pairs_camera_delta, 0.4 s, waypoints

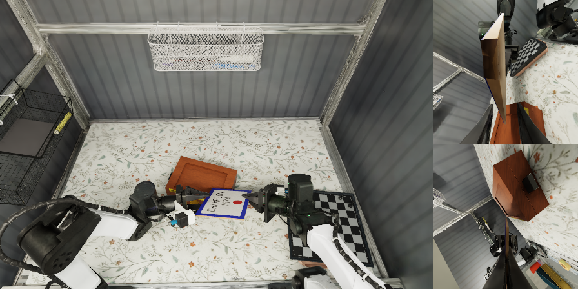R 94 165 798, -80 -10 60, 4 97 23, 4. L -33 177 782, 99 -8 11, 5 97 24, 39. Camera 882, 0 -63 -77

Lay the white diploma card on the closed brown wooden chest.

R: grip=-4 | L: position x=-62 y=-2 z=-5 rotation rx=+1.6 ry=-2.2 rz=-1.5 grip=+1
